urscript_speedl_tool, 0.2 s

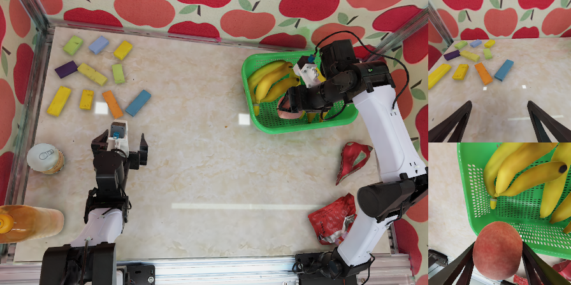R 354 690 310, -25 96 9, 96 23 17, 66. L -104 781 225, 4 46 89, 100 1 -5, 89. Camera 849, 18 95 27, 98 -19 0

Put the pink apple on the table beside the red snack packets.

speedl(in_tool([-0.262, 0.049, -0.018, -0.05, -0.48, -0.15]), a=5) # right
rq_move(182) # right
speedl(in_tool([0.000, 0.000, 0.000, 0.00, 0.00, 0.00]), a=5) # left
rq_move(0) # left
